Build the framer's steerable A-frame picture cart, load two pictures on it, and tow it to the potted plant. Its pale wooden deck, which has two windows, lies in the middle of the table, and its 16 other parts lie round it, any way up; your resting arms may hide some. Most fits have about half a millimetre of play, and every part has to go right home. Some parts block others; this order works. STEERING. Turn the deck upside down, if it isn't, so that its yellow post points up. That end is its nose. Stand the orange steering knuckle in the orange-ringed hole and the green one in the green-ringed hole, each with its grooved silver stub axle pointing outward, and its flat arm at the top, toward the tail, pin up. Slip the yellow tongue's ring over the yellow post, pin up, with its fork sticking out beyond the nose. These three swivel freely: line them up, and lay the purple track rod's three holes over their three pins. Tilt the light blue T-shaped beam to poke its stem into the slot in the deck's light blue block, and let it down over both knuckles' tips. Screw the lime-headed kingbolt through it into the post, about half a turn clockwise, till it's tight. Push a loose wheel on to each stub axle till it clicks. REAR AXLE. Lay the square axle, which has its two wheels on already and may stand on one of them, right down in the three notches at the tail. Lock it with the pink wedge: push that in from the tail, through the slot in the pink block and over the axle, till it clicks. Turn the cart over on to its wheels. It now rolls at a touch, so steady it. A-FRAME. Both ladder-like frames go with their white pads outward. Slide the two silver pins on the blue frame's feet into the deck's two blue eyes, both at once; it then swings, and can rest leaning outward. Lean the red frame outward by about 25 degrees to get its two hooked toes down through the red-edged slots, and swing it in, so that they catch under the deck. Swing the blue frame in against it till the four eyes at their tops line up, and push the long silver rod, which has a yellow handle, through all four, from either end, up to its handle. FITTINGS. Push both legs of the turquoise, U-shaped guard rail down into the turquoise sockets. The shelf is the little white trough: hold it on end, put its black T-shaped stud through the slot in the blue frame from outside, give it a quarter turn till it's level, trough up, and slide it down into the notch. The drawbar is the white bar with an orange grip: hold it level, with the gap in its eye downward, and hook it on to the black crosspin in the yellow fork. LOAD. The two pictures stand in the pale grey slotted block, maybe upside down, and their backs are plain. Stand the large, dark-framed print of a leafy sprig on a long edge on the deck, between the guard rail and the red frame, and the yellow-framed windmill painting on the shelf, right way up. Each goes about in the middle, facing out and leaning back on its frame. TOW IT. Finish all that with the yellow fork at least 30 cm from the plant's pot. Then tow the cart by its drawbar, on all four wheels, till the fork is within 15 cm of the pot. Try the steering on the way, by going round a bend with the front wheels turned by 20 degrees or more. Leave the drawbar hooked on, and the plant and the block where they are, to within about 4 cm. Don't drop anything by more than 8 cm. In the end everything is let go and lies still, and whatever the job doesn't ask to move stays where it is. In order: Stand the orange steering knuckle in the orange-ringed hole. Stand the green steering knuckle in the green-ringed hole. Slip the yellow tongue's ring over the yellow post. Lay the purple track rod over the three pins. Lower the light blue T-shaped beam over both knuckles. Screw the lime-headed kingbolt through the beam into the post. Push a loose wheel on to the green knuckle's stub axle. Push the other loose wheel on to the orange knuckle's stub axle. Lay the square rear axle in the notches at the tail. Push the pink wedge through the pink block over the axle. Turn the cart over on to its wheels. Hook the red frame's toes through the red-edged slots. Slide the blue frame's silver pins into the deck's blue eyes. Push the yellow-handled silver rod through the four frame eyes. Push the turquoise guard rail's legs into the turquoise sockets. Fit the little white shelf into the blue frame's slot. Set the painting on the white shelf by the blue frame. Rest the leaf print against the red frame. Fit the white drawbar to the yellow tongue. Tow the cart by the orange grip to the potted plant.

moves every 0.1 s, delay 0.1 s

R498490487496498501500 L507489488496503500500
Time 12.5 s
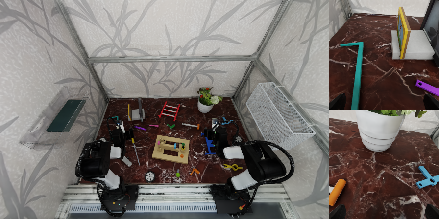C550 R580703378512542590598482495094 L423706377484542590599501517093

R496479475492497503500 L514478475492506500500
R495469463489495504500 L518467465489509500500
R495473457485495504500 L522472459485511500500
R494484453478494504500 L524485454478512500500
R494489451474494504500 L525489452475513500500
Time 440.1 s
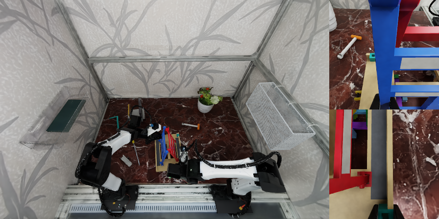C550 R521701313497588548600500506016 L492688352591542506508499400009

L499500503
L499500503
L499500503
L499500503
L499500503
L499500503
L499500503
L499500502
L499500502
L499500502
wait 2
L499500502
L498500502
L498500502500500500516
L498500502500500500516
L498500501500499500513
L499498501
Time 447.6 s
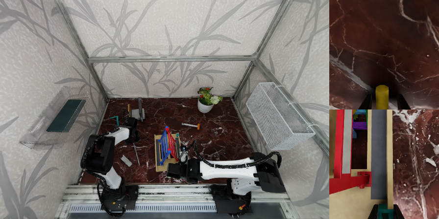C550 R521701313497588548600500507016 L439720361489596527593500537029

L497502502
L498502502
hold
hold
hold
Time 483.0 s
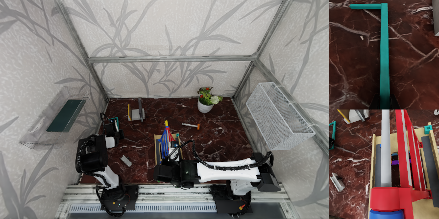C550 R498677316474569567596529507008 L410717374483573566596498528012

R500500500500500500512 L527416492516519488490
L543417495516524485490
R504494493 L560424499514527484490
R506488486 L567426502513528483490
R509481481 L574428504513527484490
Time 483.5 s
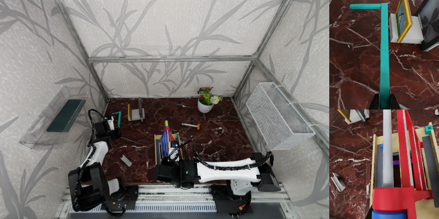C550 R498677316474569567595529507021 L420692367508567574598479508012

R510475478 L576429505513525484490
R516467475500503502500 L577430506512523484490
R522461474500505504500 L576430507512522483490
R531447484501511510500 L576430508511521483490
R540437497501517515500 L576430507511520483490
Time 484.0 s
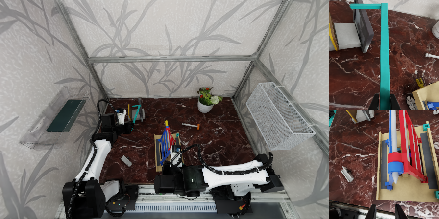C550 R499666306471569567594533507021 L448674366542559569590461478012

R543434523502521518500 L577432506510519484490
R542436541502522518500 L577434506509519484490
R537445556502521516500 L577435504509519483490
R531451564502519514500 L576434502509519483490
R524458565502515513500 L577432498509520482490
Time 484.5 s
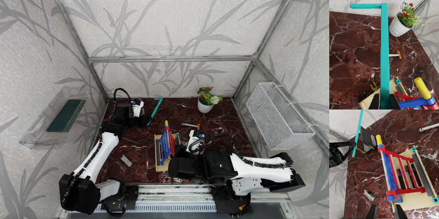C550 R513640319473560575581556484021 L478658365567550555574448457011

R517461564502511514500 L577428496509521482490
R510465564501508514505 L576426491509522481490
R504467565501505515505 L575425485508523480490
R500474568500500511500 L552440489509517484490
R496484570500495506500 L530453495509510487490
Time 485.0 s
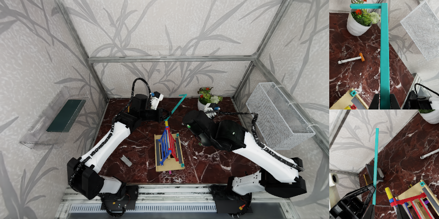C550 R526624351483553583563571468026 L508642360587538531549436441012

R489494546499491502500 L514465500509505490490
R483497520499489501500 L509467504510503491490
R480497500500489502500 L509468504511503492490
R484494497500492503500 L509468504511503492490
R487495498500494503500 L508470505511502493490
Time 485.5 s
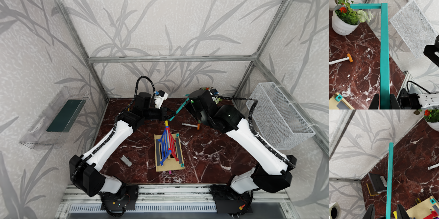C550 R527624364482554582564570468026 L510640359589536529546434441011

R488496498500495503500 L506476504510502494490
R490498499500496502500 L504484504507501496490
R492501500 L502491503505500497490
R495501501 L501495502503500499490
R498500501 L500497501
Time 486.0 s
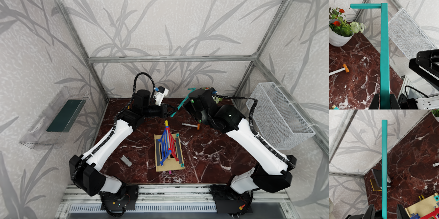C550 R524623363476554581563572471026 L511633360591528531541437435011

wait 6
L500502500
L500502500
L499503500
R499503508 L499502500
R496506514501500500500 L500502500
R496507515 L500502500
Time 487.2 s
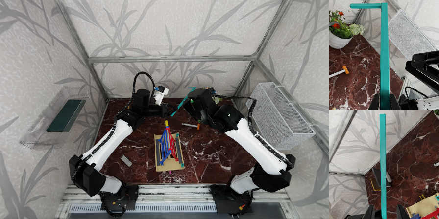C550 R524623364476553581563572471026 L511632360591528531541437434011

R495510516
R496513516
R496515515
R496517513
R498515510
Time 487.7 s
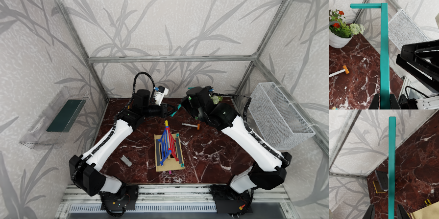C550 R522623368475551582562573473026 L511633360591528530541437434011

R498514509
R499513510
R498514510
R498516510498500498496
R499516509498500498500
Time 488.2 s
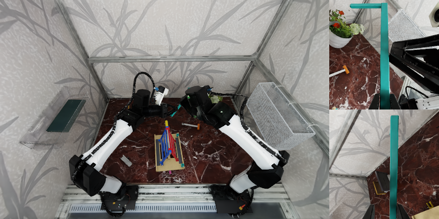C550 R521625371475551582562573473025 L511633360591528531542437435011

R499514507498500498500
R499512506
R499512506 L500499498
R499512505 L500499498
R499512505 L500499498
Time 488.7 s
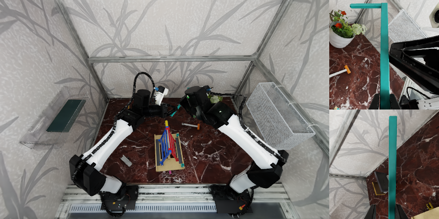C550 R521625372475551582563573473023 L511633361590529532543437435011

R499511505 L501499498
R500508503 L501499498
R500502500
R502498498
R502497498
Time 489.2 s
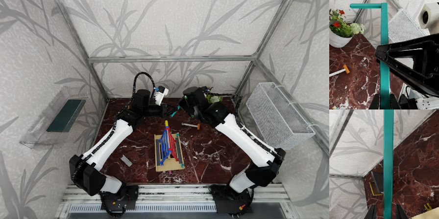C550 R520629373476554581564571472023 L511633360591528530542437435011

R502497498
R502496498
R502497498
R502497498
R502497498
R502497498
R502497498
R501498499
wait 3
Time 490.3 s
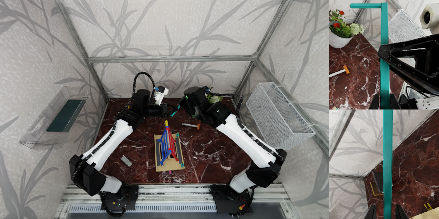C550 R521628373476553581563572472023 L511633360591528531541437434011

R500501500500500499493
R500501500500500499493
R500501500500500499488
R500501500500500500490
R500501500500500500493
R499500501500500500495
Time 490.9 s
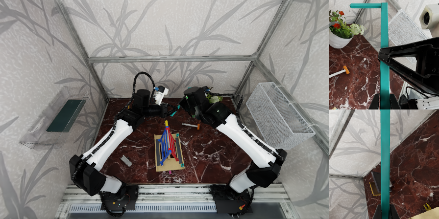C550 R521628373476553581564572472008 L511633361591528531541437434011

R499500501500500500495
R499500501500500500495
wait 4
L500500500
hold
R501504484492491491494 L500499500500500500514
R502508468485483481494 L500499500500500500514
R505525453478475472494 L500500501500499500512
R508544445474472467494 L499500502
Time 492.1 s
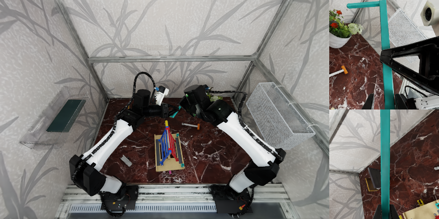C550 R521628370476559577571565473007 L512632359592527528539437433024

R510569437470470464494 L487500504500497501500
R509582436470469464494 L478498502500497501500
R509590443472472466494 L474495495
R510589447474474470494 L474492487
R508579455480478477494 L466504479496500503500
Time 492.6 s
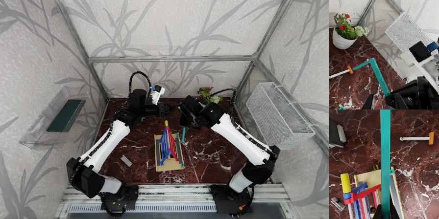C550 R523658349489591540598517490007 L505631361590527535544438435024

R505573461484481481494 L458519475491497507500
R497552474490487489494 L450537472485492512500
R488532485496492496494 L447546471482490514500
R482520494499496500494 L445554472480488516500
R481522495 L443558473479487517500
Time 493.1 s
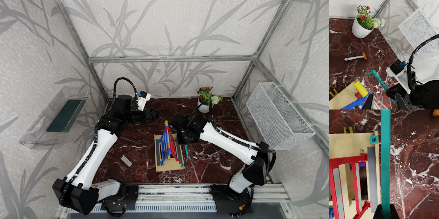C550 R522677339497596527600501505007 L485640353580542542559437450024

R488520495 L442559473478486517500
R495514495498501498494 L442559471478486517500
R501508496498502499494 L442558469478486517500
R503506495498502498494 L443557468478487517500
R504506495497502498494 L443556468478487517500
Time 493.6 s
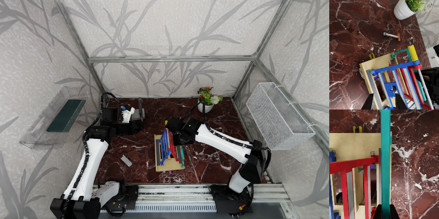C550 R518681340496596527600502508007 L462657347561565546579442478024

R504507494497502498494 L443555468478487517500
R504506495498501498494 L463539474484492512500
R503505496 L483522480490498507500
R501503497 L498508487495502502500
R501501498 L502503490497502500500
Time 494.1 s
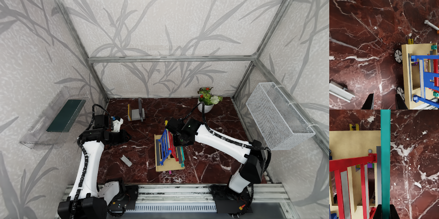C550 R518682339497596526600501506007 L445672340541581541589455500024

R501501498 L503503491496502499500
R501501499 L503503491496502499500
L503503493497501499500
L503502496
L502501498
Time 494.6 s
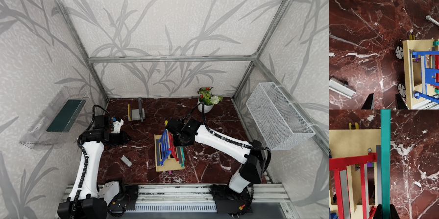C550 R519682339498597526600501506007 L445673338541582539589455500024

hold
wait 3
R500501499
R500503498499500500494
R500504498
R500504498
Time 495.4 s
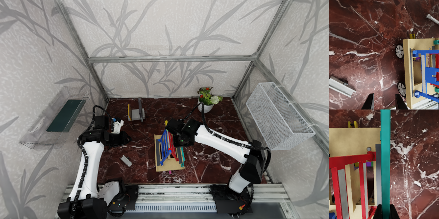C550 R519683338498597525600500506007 L445673338541583538589455500024

R499503499
R498503499500501501494
R497500500
R497499501
R497499501
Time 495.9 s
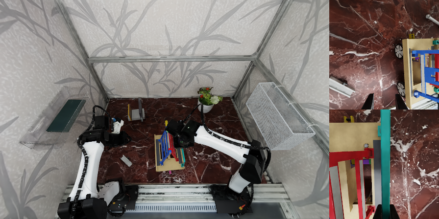C550 R519685337499597524600499506007 L445673338542582538589454501024

R497499502
R497500502
R498501502
R499503501
R499503501
R500503500
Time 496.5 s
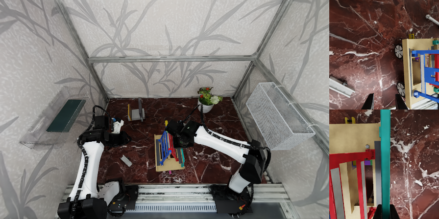C550 R519685337498597524600500506007 L446673338542582538589454501024

R500503500
R500502500
hold
hold
hold
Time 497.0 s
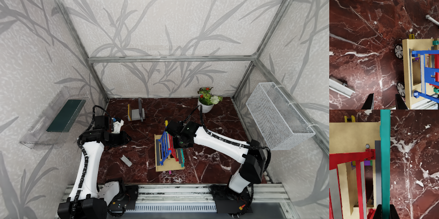C550 R519686337498597524600500506007 L445673338542582538589454500024

R500501501
R500503501
R500504501
R500505501
R500504501
R500504501
R500504501
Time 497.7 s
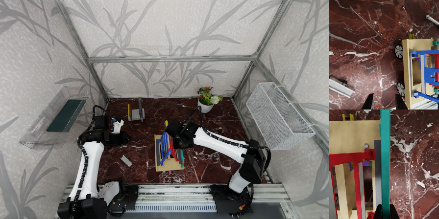C550 R519689337498597524600500506007 L445673338542582538589454500024

R501505501
R501503501
R501502500
R501502500
R502502500
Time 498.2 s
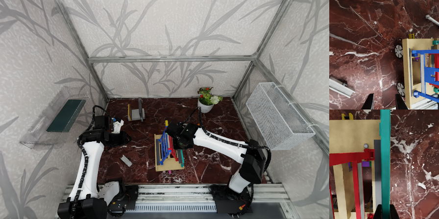C550 R519690337498597524600500505007 L445673338542582538589454500024

R502502499
R502502499
R502502499
R502502500
R502502500
R501501500
R500500500
R500500500500500500514
R500500501500500500514
R500500501500500500511
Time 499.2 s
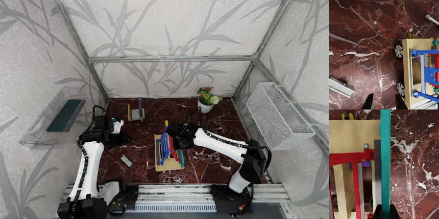C550 R519690337498597524600501505014 L445673338542582538589454500024

R499498501
R499498501
R499498501
R499498501
R499498501
R501489498
R503480496
R510472494
R517468493
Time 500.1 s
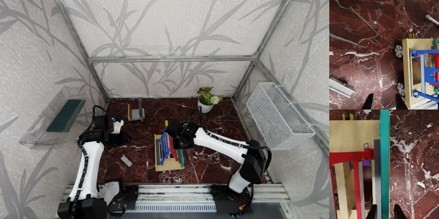C550 R519688337498597524600501505019 L445673338542582538589454500024

R524463478501499501500
R528458466502497501500
R520460445503492502500
R512467430503488501500
R498481425504485500500
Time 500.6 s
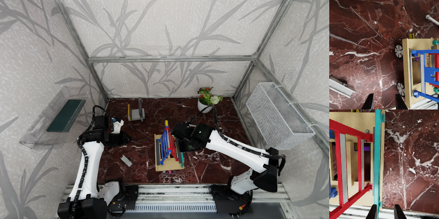C550 R523672322491596526599506515019 L445673338542582538589454500024

R490491429505485499500
R478502443507486499508
R468507456508487500508
R457514475509488501510
R446516486509488504506
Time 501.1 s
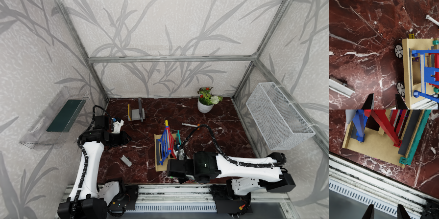C550 R514672296485595527592503539028 L445673338542582538589454500024

R439516497509487507509
R435516503509486508506
R431518510509485508508
R428521514508484508506
R430521519508485507510
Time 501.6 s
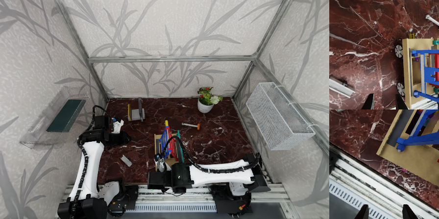C550 R490685293478593530583501555042 L445673338542582538589454500024

R433521522507486507507
R437519525507487507507
R439518525506487507500
R442519525505488506506
R443519525504488506505
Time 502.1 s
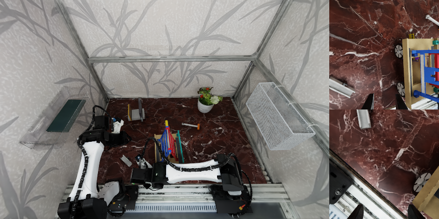C550 R468697302472591532575500566053 L445673338542582538589454500024

R444521527504489505500 L475500500
R445523529504489505500 L450499500
R447524531503490504500 L456499499
R450524533503491504500 L482495498501507500500
R466514524502493503500 L506494496502510500500
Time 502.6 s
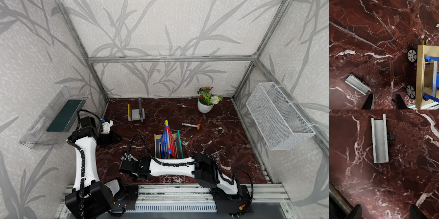C550 R448708313466589531568500573056 L431674339539583539589455506024

R481505513502495503500 L507492497502507499500
R492497503501496502500 L505492499502504499500
R493494502501497503500 L504492500502503499500
R493494501501497503500 L503493501
R493494501501498503500 L502496500
